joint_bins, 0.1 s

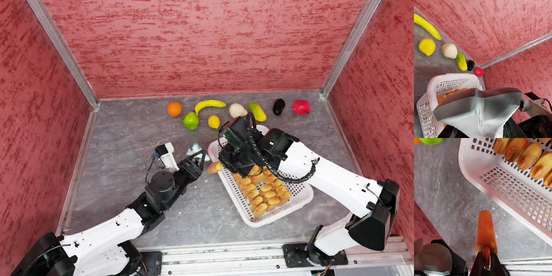R joints 49 88 85 -57 -2 88, 251 -18 213, 31 38 -87, -55 -68 -49, 5. L joints -46 63 24 34 -12 -63, 276 63 223, 82 -57 -9, -21 -44 88, 41. Camera -107 44 890, 56 -1 -83, -5 -100 -2

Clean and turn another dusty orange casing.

129 129 130 128 129 129 0 128 128 128 128 128 128 84
